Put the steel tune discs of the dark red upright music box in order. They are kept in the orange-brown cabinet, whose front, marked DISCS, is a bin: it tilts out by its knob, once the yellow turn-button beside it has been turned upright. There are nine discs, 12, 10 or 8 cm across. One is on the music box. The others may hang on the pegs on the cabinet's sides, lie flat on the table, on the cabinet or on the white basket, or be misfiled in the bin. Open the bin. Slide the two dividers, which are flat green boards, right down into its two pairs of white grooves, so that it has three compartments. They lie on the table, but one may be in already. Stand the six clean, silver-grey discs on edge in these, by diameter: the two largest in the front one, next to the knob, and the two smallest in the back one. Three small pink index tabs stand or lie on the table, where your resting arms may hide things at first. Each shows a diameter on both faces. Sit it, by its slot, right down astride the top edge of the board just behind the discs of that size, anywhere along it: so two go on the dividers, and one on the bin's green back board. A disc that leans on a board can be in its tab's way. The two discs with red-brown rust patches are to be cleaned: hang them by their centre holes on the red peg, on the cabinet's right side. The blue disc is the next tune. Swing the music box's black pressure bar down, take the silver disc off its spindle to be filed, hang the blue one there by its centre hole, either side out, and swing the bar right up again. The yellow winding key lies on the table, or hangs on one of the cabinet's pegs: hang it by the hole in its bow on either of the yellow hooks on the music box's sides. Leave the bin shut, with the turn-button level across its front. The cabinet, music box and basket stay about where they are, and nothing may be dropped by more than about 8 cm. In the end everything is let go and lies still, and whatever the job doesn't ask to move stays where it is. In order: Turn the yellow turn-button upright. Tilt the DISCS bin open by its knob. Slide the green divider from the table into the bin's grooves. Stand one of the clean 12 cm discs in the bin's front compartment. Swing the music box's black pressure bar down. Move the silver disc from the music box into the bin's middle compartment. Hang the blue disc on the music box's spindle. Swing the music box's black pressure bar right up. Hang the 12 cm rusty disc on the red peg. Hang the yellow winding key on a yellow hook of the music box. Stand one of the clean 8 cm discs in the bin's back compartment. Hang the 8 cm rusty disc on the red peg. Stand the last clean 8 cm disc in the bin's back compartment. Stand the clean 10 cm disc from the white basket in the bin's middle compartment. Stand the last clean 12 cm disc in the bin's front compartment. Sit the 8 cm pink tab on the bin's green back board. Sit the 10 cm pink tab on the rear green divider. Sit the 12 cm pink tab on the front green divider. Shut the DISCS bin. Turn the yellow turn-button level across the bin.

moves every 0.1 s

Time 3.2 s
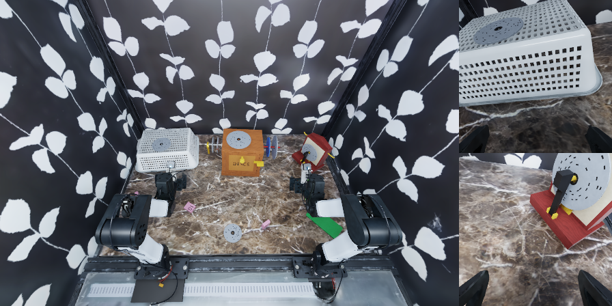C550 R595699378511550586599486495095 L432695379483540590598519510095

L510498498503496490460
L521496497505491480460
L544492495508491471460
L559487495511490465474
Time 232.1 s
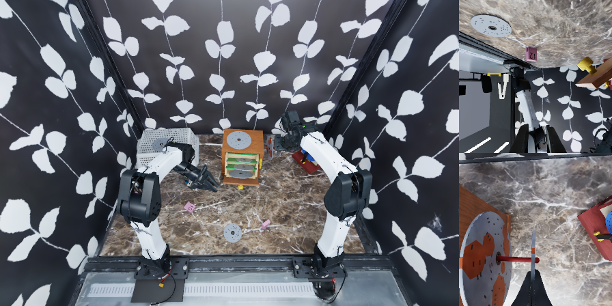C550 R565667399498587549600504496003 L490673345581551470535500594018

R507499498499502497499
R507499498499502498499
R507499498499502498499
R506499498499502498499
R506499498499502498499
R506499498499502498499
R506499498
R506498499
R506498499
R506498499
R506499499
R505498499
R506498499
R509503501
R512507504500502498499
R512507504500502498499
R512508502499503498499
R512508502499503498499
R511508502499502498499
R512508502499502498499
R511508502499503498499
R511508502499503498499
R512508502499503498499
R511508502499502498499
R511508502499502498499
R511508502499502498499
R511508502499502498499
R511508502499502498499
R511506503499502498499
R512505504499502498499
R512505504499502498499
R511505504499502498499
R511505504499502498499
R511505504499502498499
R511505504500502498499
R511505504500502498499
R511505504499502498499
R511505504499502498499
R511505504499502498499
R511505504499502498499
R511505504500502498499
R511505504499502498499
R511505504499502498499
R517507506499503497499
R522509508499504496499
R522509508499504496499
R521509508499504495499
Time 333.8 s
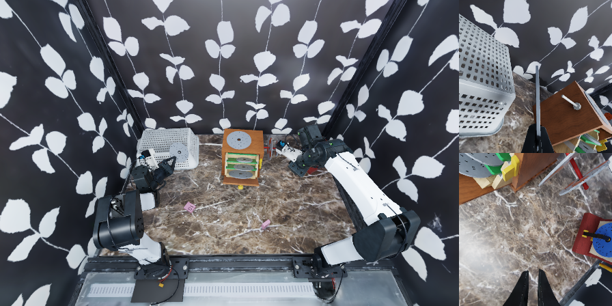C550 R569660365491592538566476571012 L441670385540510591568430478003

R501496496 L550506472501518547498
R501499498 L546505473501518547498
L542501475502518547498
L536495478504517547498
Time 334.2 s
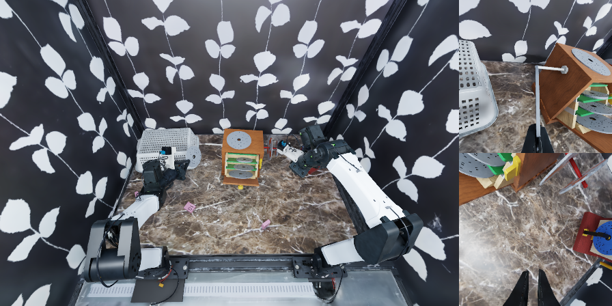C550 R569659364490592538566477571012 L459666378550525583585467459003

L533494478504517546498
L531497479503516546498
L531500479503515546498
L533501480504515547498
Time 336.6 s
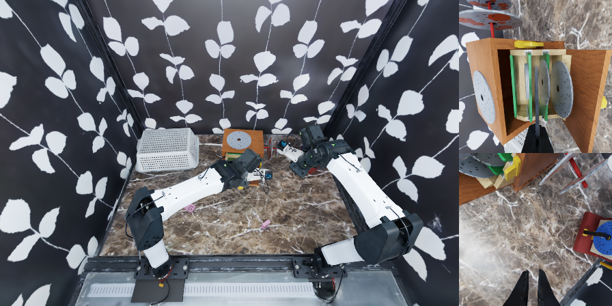C550 R569659364490592538566477571012 L518664364522571567495570429003

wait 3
L502501500
L504503500501501499498
L504506503
L503510505
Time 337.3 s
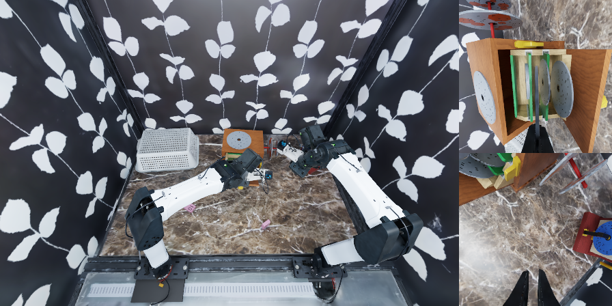C550 R569659364490592539566477571012 L519663364522570568495570429003

L503514508
L502518510
L502520510
L500521512
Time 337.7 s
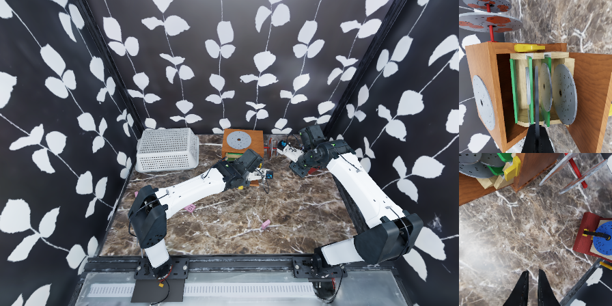C550 R569659364490592539566477571012 L520666367522569568494571430003

L500520512
L501519512
L502521514
L502523516
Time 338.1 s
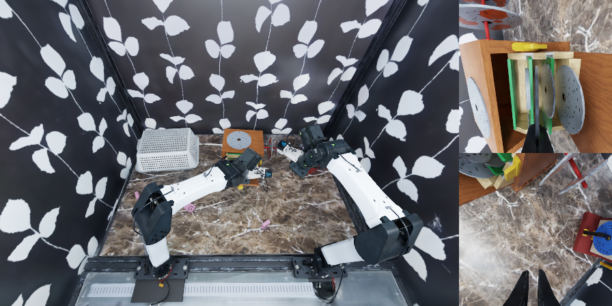C550 R569659364490592539566477571012 L520669370522569569494571430003

L501525518
L500526518
L501523515
L501521513499500499498
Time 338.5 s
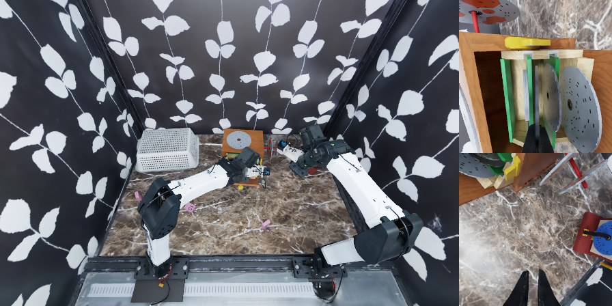C550 R569659364490592538566477571012 L520675376521570569494571430003

L501518510
L501517509
L500513507
L500509504
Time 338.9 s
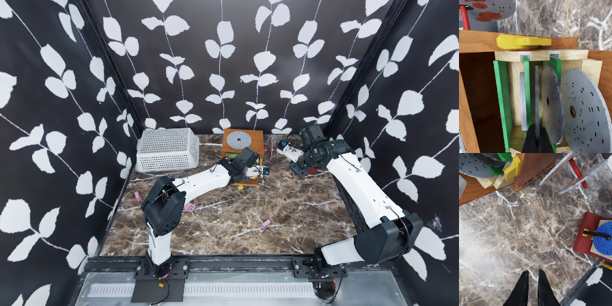C550 R569659364490592538566477571012 L520678379520570569494571430003

L500507502
L500508501
L500508501
L500508501
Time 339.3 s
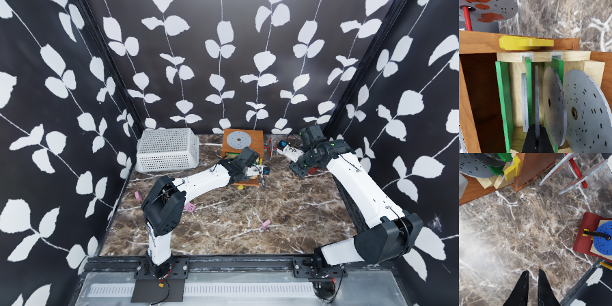C550 R569659364490592538566477571012 L520678379521569569495571430003

L499508500
L498508499
L499505499
hold
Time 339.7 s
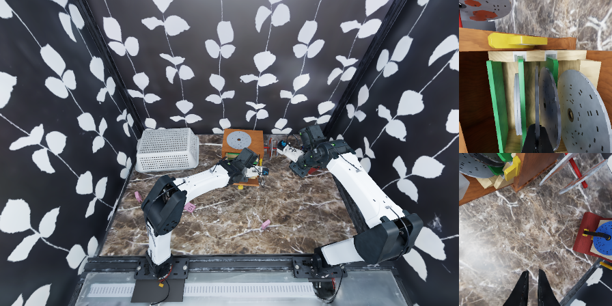C550 R569659364490592538566477571012 L520680379522570568495570429003

hold
hold
hold
hold
L499500500499500501514
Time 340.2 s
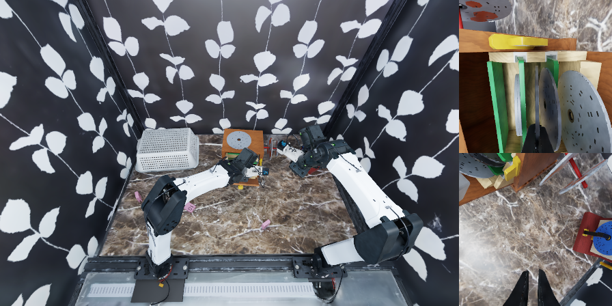C550 R569659364490592538566477571012 L520680379522570568495570429004

L498500500499500501509
L498497495499500501506
L497494491
L494488484498500502500
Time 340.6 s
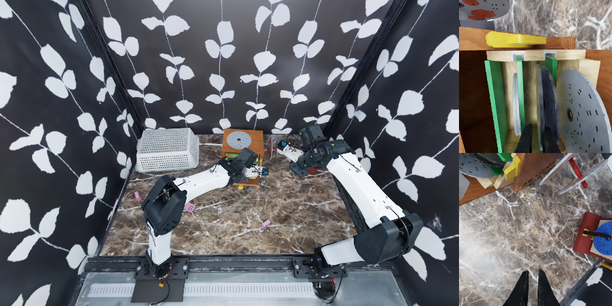C550 R569659364490592538566477571012 L519680379521571567494570429012

L492480478
L490468471500500501500
L491457467502502500500
L488448490506500500500
